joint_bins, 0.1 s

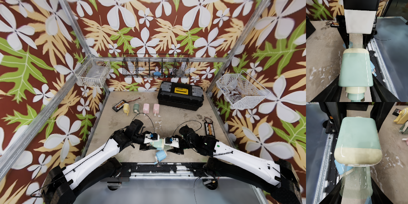R joints 52 59 35 -24 -22 -26, 121 -39 128, 6 71 -71, 100 -6 2, 52. L joints -40 59 36 -26 42 37, 129 49 158, -8 -82 -57, -100 8 2, 54. Camera -44 63 795, 63 0 -78, 0 -100 0

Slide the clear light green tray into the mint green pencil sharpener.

126 131 130 127 124 128 31 128 128 128 128 128 128 34
